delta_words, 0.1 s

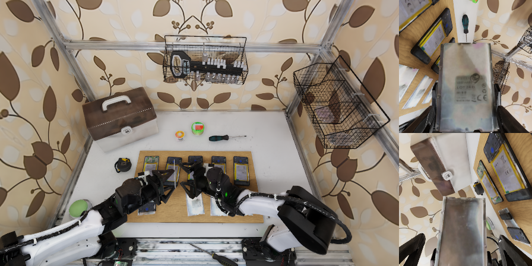R -61 739 363, -82 28 50, 3 90 -44, 90. L -102 727 335, 71 30 64, -2 -90 44, 71. Camera 894, 1 79 61, 100 -1 0

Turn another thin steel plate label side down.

R left 20 down 2 away 5 tipaway 0 close 1 L tipaway 0 close 5
